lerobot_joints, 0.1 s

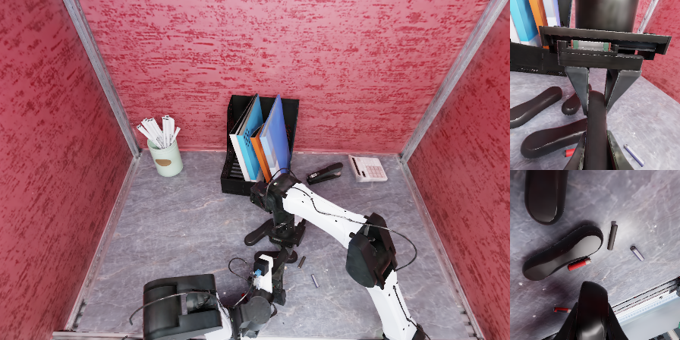R joints 45 129 117 -93 -4 72, 256 -27 109, -22 -13 -97, -43 -88 22, 23. L joints -76 103 18 74 -47 -25, 203 0 112, 87 -47 -12, -43 -86 29, 20. Camera -111 81 910, 65 -1 -76, -1 -100 1
{"right_j1.pos": 45.5, "right_j2.pos": 128.5, "right_j3.pos": 117.1, "right_j4.pos": -92.7, "right_j5.pos": -4.5, "right_j6.pos": 72.0, "right_grip.pos": 24, "left_j1.pos": -76.1, "left_j2.pos": 103.0, "left_j3.pos": 18.1, "left_j4.pos": 74.1, "left_j5.pos": -47.2, "left_j6.pos": -25.1, "left_grip.pos": 21}

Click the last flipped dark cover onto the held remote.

{"right_j1.pos": 45.6, "right_j2.pos": 129.6, "right_j3.pos": 116.6, "right_j4.pos": -93.3, "right_j5.pos": -3.9, "right_j6.pos": 72.7, "right_grip.pos": 0, "left_j1.pos": -76.1, "left_j2.pos": 103.1, "left_j3.pos": 17.8, "left_j4.pos": 73.7, "left_j5.pos": -47.2, "left_j6.pos": -24.2, "left_grip.pos": 0}
